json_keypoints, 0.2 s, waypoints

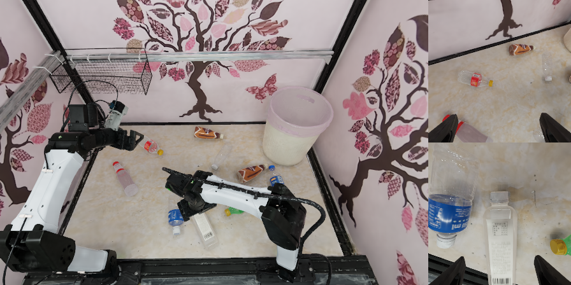R 193 4 113, 13 7 -99, 43 -90 -1, 75. L 397 242 321, 69 -34 -64, -40 -92 5, 89. Camera -115 -58 887, 63 -1 -77, -2 -100 -1
{"right": {"points": [177.9, -3.4, 231.4, 172.4, 47.3, 112.8, 213.4, -38.3, 112.4]}, "left": {"points": [314.0, 282.0, 397.5, 375.2, 191.9, 323.3, 418.8, 291.5, 318.2]}}

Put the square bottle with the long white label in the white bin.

{"right": {"points": [175.9, -2.8, 223.9, 167.9, 45.1, 104.2, 209.2, -41.2, 105.2]}, "left": {"points": [314.0, 282.0, 397.4, 375.2, 191.8, 323.2, 418.8, 291.8, 318.0]}}
